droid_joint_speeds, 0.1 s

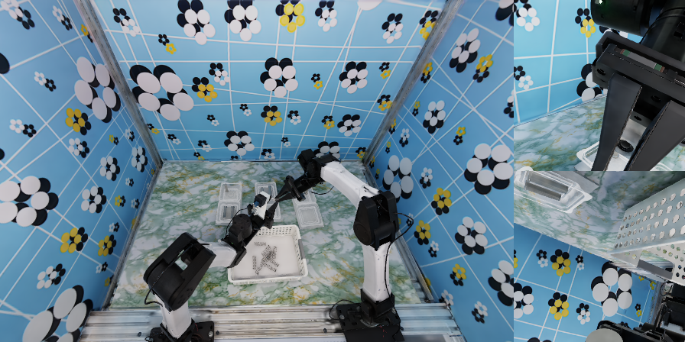R joints 16 122 108 -68 -55 79, 383 -54 182, -15 80 -58, -88 -37 -29, 11. L joints -42 104 41 66 2 -2, 362 -27 202, 72 -69 4, -69 -72 4, 31. Camera -74 84 878, 66 -7 -75, -10 -99 1

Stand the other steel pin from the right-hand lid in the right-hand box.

[0.00, 0.00, 0.00, 0.00, 0.00, 0.00, 1.00, 0.01, 0.01, 0.02, 0.00, 0.01, 0.02, 0.67]
